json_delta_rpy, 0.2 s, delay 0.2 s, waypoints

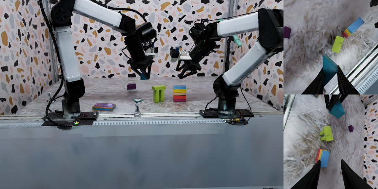R 181 -151 141, 37 54 -76, 85 15 51, 50. L 169 8 133, 32 -32 -89, -69 -72 1, 28. Camera -866 68 347, 96 -4 -28, -4 -100 0

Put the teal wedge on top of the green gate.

{"right": {"position": {"x": -1.6, "y": 17.3, "z": 34.7}, "rotation": {"roll": 8.1, "pitch": -19.2, "yaw": 9.6}}, "left": {"position": {"x": 6.6, "y": -21.2, "z": 42.9}, "rotation": {"roll": 0.4, "pitch": 0.3, "yaw": -17.3}, "grip": 0.00}}
